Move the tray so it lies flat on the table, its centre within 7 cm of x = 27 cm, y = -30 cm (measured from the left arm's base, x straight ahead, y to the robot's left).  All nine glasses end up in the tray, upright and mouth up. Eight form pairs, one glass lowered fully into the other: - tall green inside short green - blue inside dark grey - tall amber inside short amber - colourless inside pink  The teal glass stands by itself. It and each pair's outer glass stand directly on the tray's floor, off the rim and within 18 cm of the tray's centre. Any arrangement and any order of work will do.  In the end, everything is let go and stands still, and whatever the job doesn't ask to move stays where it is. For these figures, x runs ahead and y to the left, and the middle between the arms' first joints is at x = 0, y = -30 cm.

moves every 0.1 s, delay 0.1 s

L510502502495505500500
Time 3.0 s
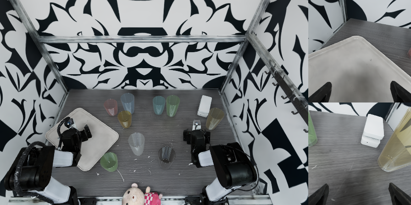C551 R566714372521546586597480487090 L396711370471541586594496533090

L520503504489510499500
L534490513485519499500
L543474522484527499500
L548470528483533500500
L550478526480537501500
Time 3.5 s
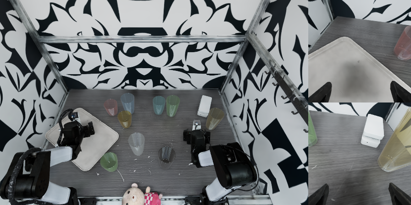C551 R566714372521546586597480487090 L405702379489549586599497514090

L551495525477538503500
L552506525476539504500
L551516527478535505500
L549517527481532506500
L540514525487524505500
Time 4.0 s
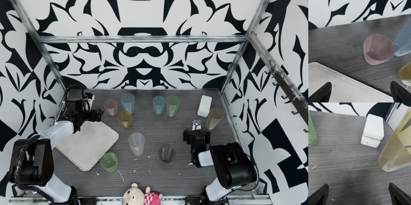C551 R566714372521546586597480487090 L424698397522567571595500470090

L530510523492516503500
L517507511495509502500
L509505503496506501500
L505503499497504501500
L504500500498503500500
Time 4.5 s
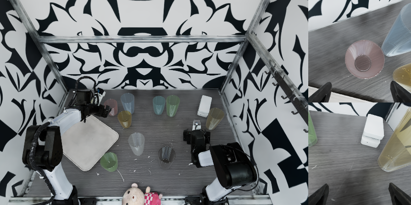C551 R566714372521546586597480487090 L429701401526571565592501462090

L504499502
L504499502
L504500501
L503501500
L502501499
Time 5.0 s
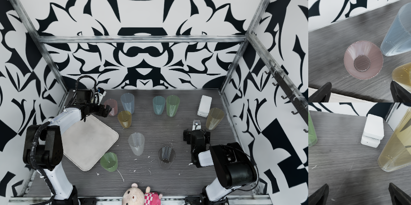C551 R566714372521546586597480487090 L430700401528572564592500460090

hold
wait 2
L501507505502500500500
L503516509504499500500
L506523516503499500500
L508528518
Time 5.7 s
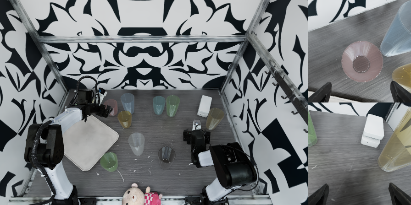C551 R566714372521546586597480487090 L431703403529571565591500459090

L509527521499498500500
L509518526499497500500
L510503532502497500500
L510497532504498500500
L505498519502497500500
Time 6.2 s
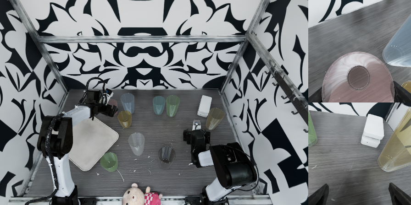C551 R566714372521546586597480487090 L437711413530571563590500457090

L500502508500497500500
L496504501499496501500
L495504500499496501500
L495504500499496501500
L495504500499496500500
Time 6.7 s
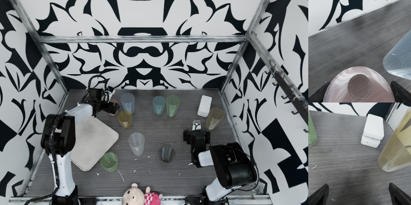C551 R566714372521546586597480487090 L438711415530571564590501457090

L496504500499497500500
L497503500
L498503499
L498503499
L499502499
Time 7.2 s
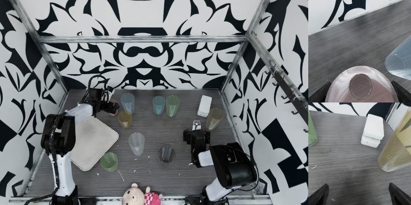C551 R566714372521546586597480487090 L437711415528571565591501459090

L499502499
L499502499
L500502499
L500502499
L499502499
L499502499
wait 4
L501499501500500500469
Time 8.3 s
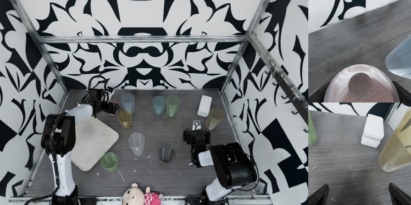C551 R566714372521546586597480487090 L437712415528571564591500459090

L501499501500500500469
L495491495499497500479
L488483489497493500479
L474468476499485500479
L463454463501478499490
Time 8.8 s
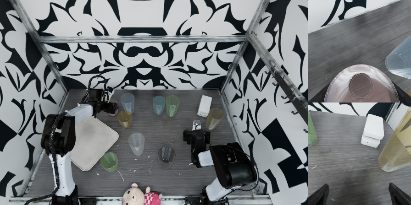C551 R566714372521546586597480487090 L436712413526572564593500462082

L448453450503472499490
L438455450507468499490
L438471451507469500490
L442486454506472500490
L456494467506480500490
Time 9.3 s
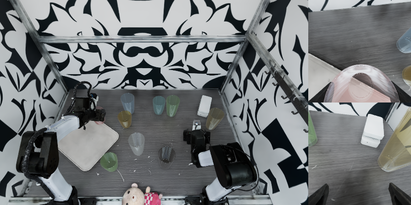C551 R566714372521546586597480487090 L417705389504574567600500494082

L466495478507486500490
L480497493508492500490
L489501501508496501490
L494500505507498501490
L495500504505498501490
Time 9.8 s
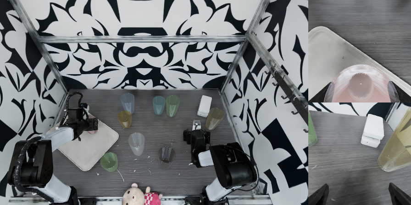C551 R566714372521546586597480487090 L410711381498574568600499504082

L495499504503498501490
L495499501
L495499500
L495499499
L495499499
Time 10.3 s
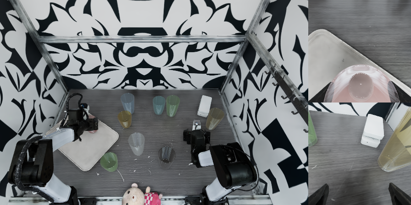C551 R566714372521546586597480487090 L410711382498572570600499504082

L495499499
L495499499
L496499499
L497499499
L498499499
hold
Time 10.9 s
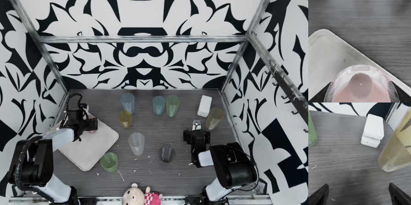C551 R566714372521546586597480487090 L409711382496572570600500505082

hold
hold
hold
L500499500500500500514
L501499500500500500509
L501491494498500500508
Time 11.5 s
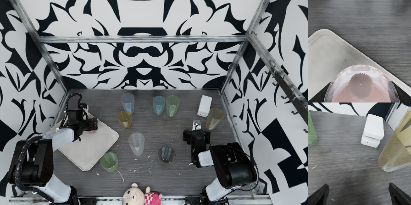C551 R566714372521546586597480487090 L408711382496572570600500506089

L501482490496500499500
L502467490498501499500
L503454495
L508457493503504499500
L513468486502507499500
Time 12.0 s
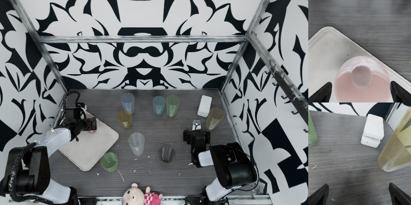C551 R566714372521546586597480487090 L408702378495573568600500506089

L523484463500513499500
L533494444498518499500
L542501427496525499500
L549500423497531499500
L550499423497533499500
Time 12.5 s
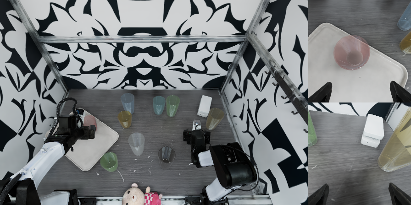C551 R566714372521546586597480487090 L418697354509572568599500487089

L551502421496534500500
L547506421495531500500
L542511421494528501500
L534516427495522501500
L528518434495518501500
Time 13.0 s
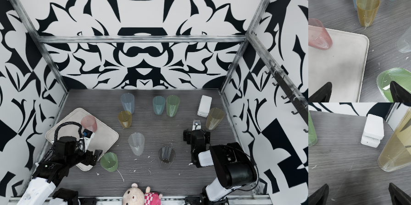C551 R566714372521546586597480487090 L434695328531570564589501455089

L522516450497514500500
L519515464498511500500
L510509481498505500500
L504504492
L499500500
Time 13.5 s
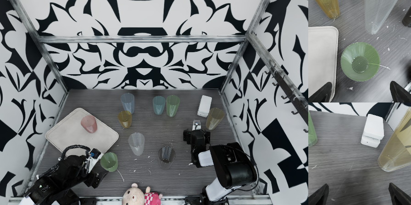C551 R566714372521546586597480487090 L442700314542571556580500440089

hold
L501498500
L502499500
L502498500
L502499500
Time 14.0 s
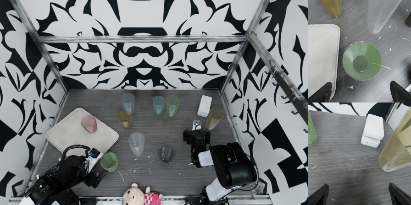C551 R566714372521546586597480487090 L442700314541571557581500442089

L501498500
L501498500
hold
L501498500
L501498500
L501498500
L501498500
L501498500
L501498500
L501498501
L501498501
hold
L501498501
L501498501
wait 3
L504506505503500499500
L507513509504499497500
L513521514504500497500
